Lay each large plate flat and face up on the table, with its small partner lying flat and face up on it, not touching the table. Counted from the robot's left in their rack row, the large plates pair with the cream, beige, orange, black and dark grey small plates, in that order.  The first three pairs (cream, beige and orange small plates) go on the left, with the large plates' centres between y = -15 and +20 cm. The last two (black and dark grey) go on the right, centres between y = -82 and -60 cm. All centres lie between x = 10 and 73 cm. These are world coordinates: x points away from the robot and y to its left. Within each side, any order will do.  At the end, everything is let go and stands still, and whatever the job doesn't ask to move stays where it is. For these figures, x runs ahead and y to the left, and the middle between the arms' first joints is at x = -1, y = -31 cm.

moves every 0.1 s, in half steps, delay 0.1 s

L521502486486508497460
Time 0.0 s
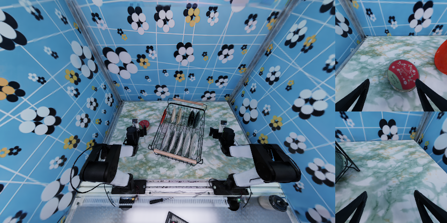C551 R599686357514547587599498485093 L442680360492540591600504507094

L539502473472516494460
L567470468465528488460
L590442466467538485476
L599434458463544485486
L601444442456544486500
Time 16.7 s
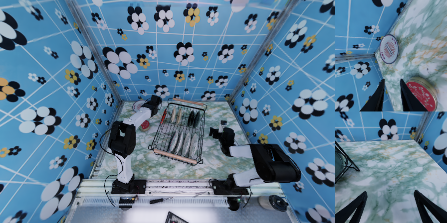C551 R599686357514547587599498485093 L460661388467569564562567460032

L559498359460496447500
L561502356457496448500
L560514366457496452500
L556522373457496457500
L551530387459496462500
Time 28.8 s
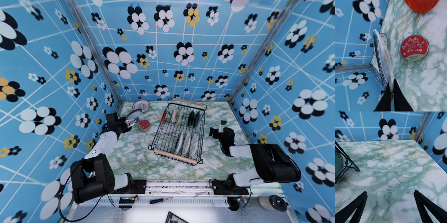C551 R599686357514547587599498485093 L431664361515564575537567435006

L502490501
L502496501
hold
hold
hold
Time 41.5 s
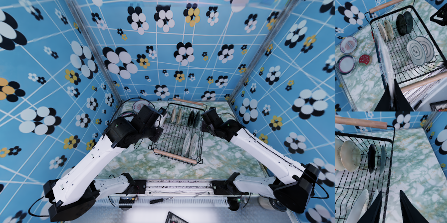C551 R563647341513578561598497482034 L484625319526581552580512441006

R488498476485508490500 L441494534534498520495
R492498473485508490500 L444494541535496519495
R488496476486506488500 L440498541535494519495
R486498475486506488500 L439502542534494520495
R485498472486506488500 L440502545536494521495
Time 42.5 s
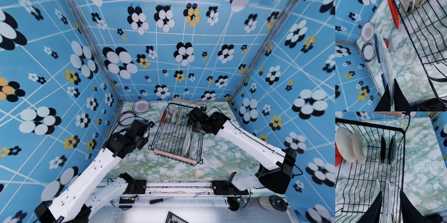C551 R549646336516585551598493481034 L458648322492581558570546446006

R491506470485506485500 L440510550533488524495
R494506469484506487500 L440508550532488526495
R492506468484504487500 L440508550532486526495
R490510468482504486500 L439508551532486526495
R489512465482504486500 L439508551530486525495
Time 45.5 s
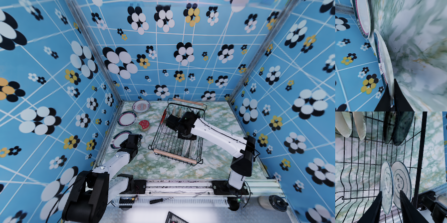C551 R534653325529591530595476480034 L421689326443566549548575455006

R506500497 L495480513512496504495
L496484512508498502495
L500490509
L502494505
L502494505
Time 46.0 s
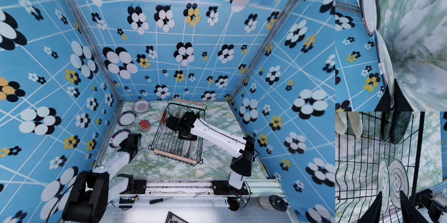C551 R535653324531591529595474480034 L420687327440563550547578459006

L502496505
L503496504
L503496504
L501496503
hold
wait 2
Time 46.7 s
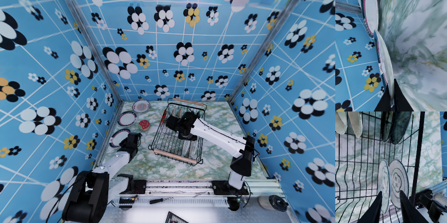C551 R535653324530591529595475480034 L420686328440562551547578460006

hold
R501524516503496499500 L493506505504498502495
R501550532503494499500 L484510509507496504495
R505552532502494496500 L482512509506496506495
R511544531 L486526501503496504495
R514536525503500499500 L494538494
R519528515500500496500 L496538486495500502495
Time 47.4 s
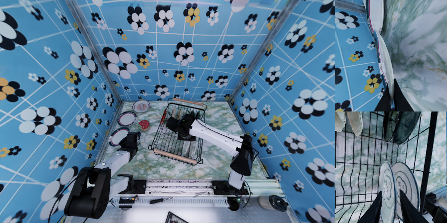C551 R535662327530591529595474482034 L418687330439559552548580464006

R521512507499500493500 L495534479490500502495
R518502505500500496493 L495524484492500502518
R516500504500500496493 L495524488495500502518
R516500504500500496489 L496532495497500501514
R516500504500500496493 L496544498498502499500
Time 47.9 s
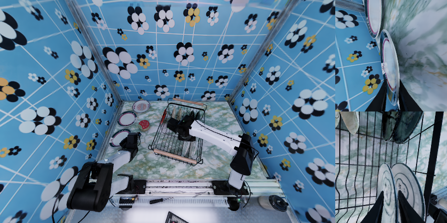C551 R536663327531591528595474482024 L418689331438558553547582467023

R516500504500500496476 L507552465487498500500
R513500505502500496479 L518550432478496499500
R513494500496500486494 L530532409478492502500
R511488497493500476495 L537524391478490504500
R503480499494500481495 L535522399472496492507
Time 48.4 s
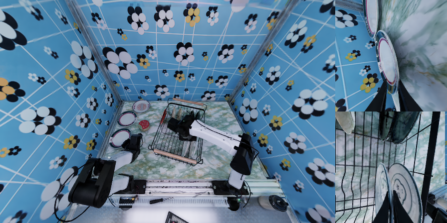C551 R537664328534590527594470482006 L423690327437557553547582468023

R499476502498500487495 L528526409466500482507
R510458498502498496495 L522524433465506472500
R516440495504498502495 L531524455469514465500
R525426491506498510495 L537528468471518460500
R534410486506496519495 L539530473474518459500
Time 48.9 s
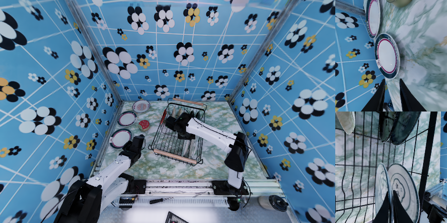C551 R537661328536590525593467483006 L428684323448564556558575468029

R543396500510500528495 L541530479477520463500
R551398516513504532495 L541530483479522466500
R544418519510506528495 L538532484481520472500
R537428529511506531495 L539532487480522474500
R530430537514506534495 L543532491483522473500
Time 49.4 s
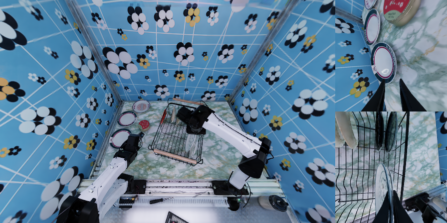C551 R547646331525592530596481477006 L433682326464571560568564466029

R530422545517506541495 L544528494484524471500
R533416554522508543495 L548528498486524470500
R528414558524508544495 L551524502489526469500
R525418559524508544495 L554522506492526468500
R524422565527506544495 L553520510494528469500
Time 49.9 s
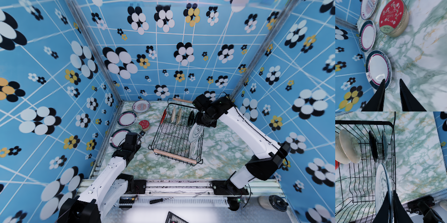C551 R559637340512593534594500466006 L438681329479574564574555461029

R525424568528506545495 L556520514496528469500
R524420569531506544495 L557520517496528469500
R522418573535508546495 L559518517498530470500
R522416577537508545495 L560516518499530468500
R523418580539508546495 L561514521501530469500
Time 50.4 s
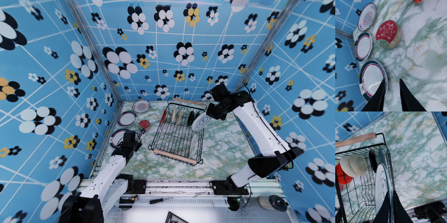C551 R570632351501592539588518456006 L444680334495573568577546456029

R523420585540508544495 L561512521501530469500
R525424590543510543495 L561512521501532469500
R523426594543510543495 L561510521503532468500
R525434599541510542495 L561508521503532468500
R526442604541512542495 L564508520505532469500
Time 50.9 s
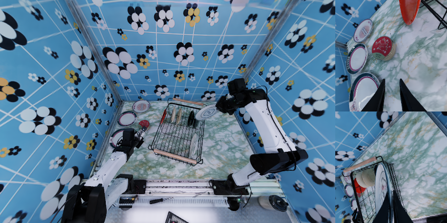C551 R583627362491586549576538447006 L450680340513569572578537450029

R527446607540512539495 L564506520505532469500
R529450608540514539495 L564506520505534469500
R530452606541514538495 L562504519506534467500
R531454607543516539495 L560502518506532467500
R532462605544514537495 L561502517506532467500
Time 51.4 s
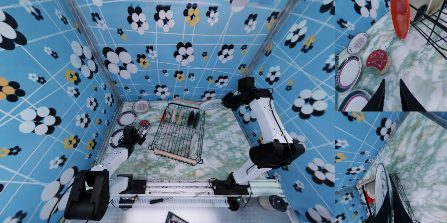C551 R595629375487580558560553440006 L457680347530561573576531443029

R533472604542514536495 L562500515506532467500
R533478604541512533495 L562500515506532467500
R533482601540512530495 L561500514506532467500
R532484598542510527495 L559500513506534467500
R531484596543510525495 L558500510505534469500
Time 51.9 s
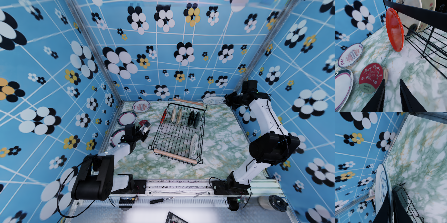C551 R605638387485574566542565436006 L464679353546551573573524437029

R530490593545508522495 L557500508505534469500
R529494590544506519495 L557500503505534469500
R528496587543504518495 L555502502505534469500
R525498581542500515495 L555504499504534471500
R521498577542498511495 L553504499502532471500
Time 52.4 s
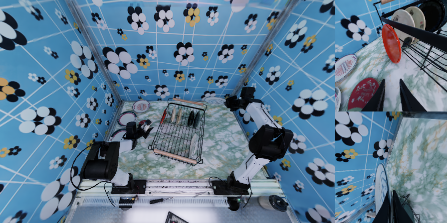C551 R614653396486570570529571436006 L471678359560539570569520430029

R517502570541498508495 L551506498501532473500
R513504566542494506495 L552508496502532474500
R510508562541490504495 L552512491502534474500
R509504557542488502495 L549514488500532475500
R503480554541488499495 L543510480499530481500
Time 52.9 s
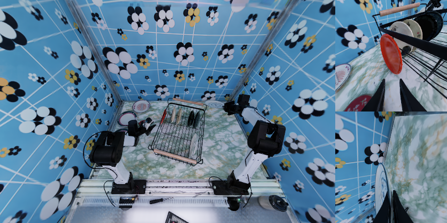C551 R618670399487568572525573436006 L475678365570528566565516425029

R499468549541488499495 L539510478498528483500
R495460547542486497495 L538514475496528486500
R494460545540486496495 L536524474493526487500
R494466542536486496495 L536528471490524490500
R495464540535488498495 L532528469490524490500
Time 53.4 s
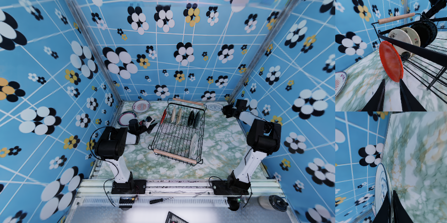C551 R619677400486565575526575439006 L478676367574521563561516423029

R495458540535488498495 L529528470489522492500
R495454540535488498495 L528530469489522492500
R495452540532488499495 L529532468488522493500
R493454539532488499495 L529532468488522493500
R494456537532488499495 L529532468488520493500
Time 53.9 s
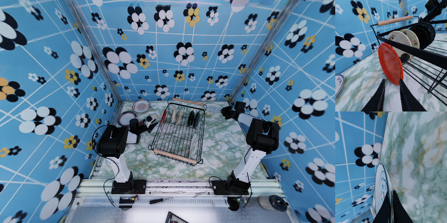C551 R619681400487564576527576441006 L479675368576519562560516421029

R495454536532488499495 L525532466488520493500
R495448536530488500495 L523534465487520495500
R494442537530488500495 L523532465487518495500
R491438538532488499495 L522532467487518495500
R491438538531488501495 L520530467488516496500
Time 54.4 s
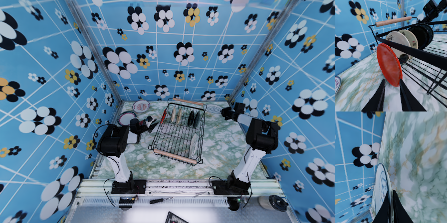C551 R620683400487564576527576441006 L480677367578518559558514419029

R491438538530488500495 L514522473490512497500
R493442535528490499495 L509512480494508499500
R497448532524492497495 L505506487496506498500
R501454528522496498495 L501506494
R503462524517498498495 L499504497
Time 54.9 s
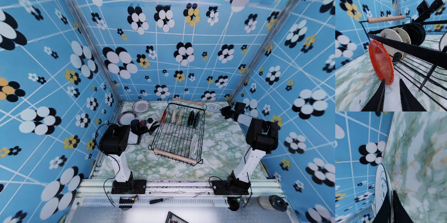C551 R618679403482557580529581448006 L483679364582519554553510416029

R505472516513500498495 L498504499
R504484509505500498495 L497504501
R503494504 L497504501
L496502503
R501506498 L496502503
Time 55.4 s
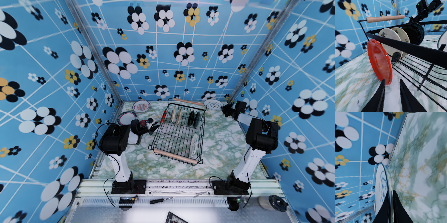C551 R618674405482552583530584454006 L483679364583519553552510415029

R500508496
R500508496
R500508496
R500508496
R500508496
R500508496
R500506496
R501504498
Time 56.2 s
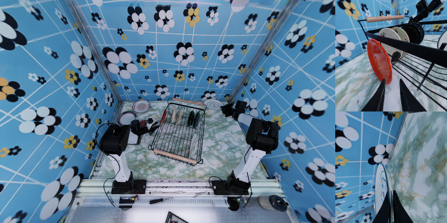C551 R618675405482553583530583453006 L483679364583519553552510415029

R501504498
hold
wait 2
R501516503509502496495 L516502517499496502500
R499530506515504492495 L531506535499492502500
R494552503518504491495 L537506538
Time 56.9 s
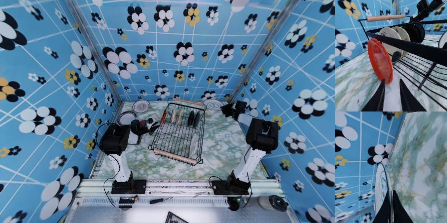C551 R619676405483552584530584455006 L484680365582520554553510416029

R490566502516504491495 L536504530500498500500
R489560499510502494495 L517498518
R487548500505500498495 L508492511
R485522503507498499495 L503492506503500499495
R486510504507498499495 L504490505503500499495
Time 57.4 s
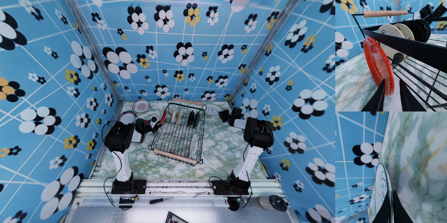C551 R619691403485553584531583453006 L488682368581521554554509416028

R486512504507498499495 L505492503503502499490
R486520504507498499495 L505492503503502499493
R486522501 L505490503503500499478
R483518498502498501495 L504492500503500499482
R483508498500500500518 L498490499501502498494
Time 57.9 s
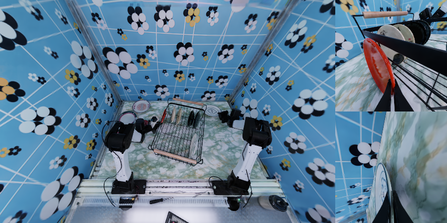C551 R619694403485551584531583455006 L489681369581520554554509416006

R484508496498500499518 L494490499498502499495
R483510498498500499514 L479478498496504498495
R485516499 L465466497494506499495
R492514485496498500500 L453442500494506499495
R499510472498498499500 L444422507
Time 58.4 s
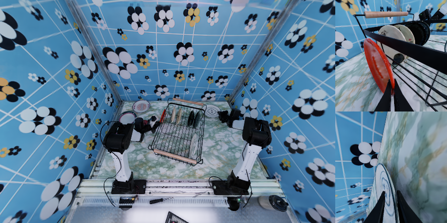C551 R619693404485551585531584455022 L485680369582523553554504416006

R501510469 L458422507504504500495
R510500447496496500500 L459426501509504505495
R528480434 L455436494506500510495
R526472442501496498500 L464450492506500510495
R512466434495494493509 L456452490508496515495
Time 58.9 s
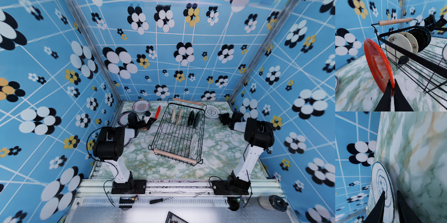C551 R623694396485552584530584454022 L476670371579526555556504418006

R489472426485492490508 L452462484508494520495
R466468414477490488500 L441466480507490526495
R455464410473490486500 L435466481509486530495
R458480426474492489500 L449474484509488525495
R451492426469494486500 L453484482507488526495
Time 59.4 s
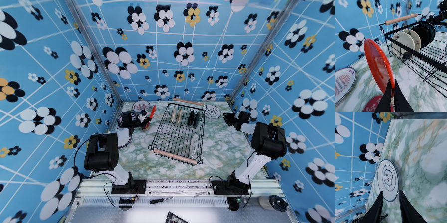C551 R622680387486553583539580455030 L467665368572534561561512422006

R442500422463494485500 L452494479505486530495
R439504418461494484500 L450496476505486530495
R438492417463492480500 L448498470504484531495
R440494416462494478500 L447504467503484533495
R439498414460494477500 L447508467500484534495
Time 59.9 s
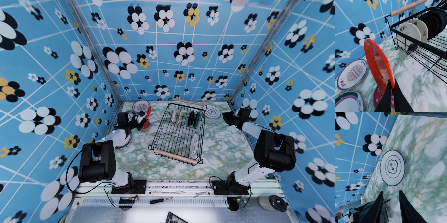C551 R612670379488563577549571450030 L459666364559545567565521427006

R439494414460492477500 L445510467500484534495
R443488415462492473500 L444512466501484537495
R447480420463494471500 L444514464501484537495
R445478421464492470500 L444514464500484538495
R446480419464492470500 L442512465499484540495
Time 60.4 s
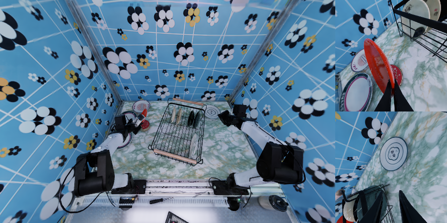C551 R598662370492573568562557446030 L451669359543557570567532433006

R450484415465492468500 L442512465500484538495
R452488411463492467500 L441514462497484539495
R453488409464492465500 L439516461497484539495
R456488411464492465500 L441516462497484539495
R458490408465492463500 L439516461497484539495
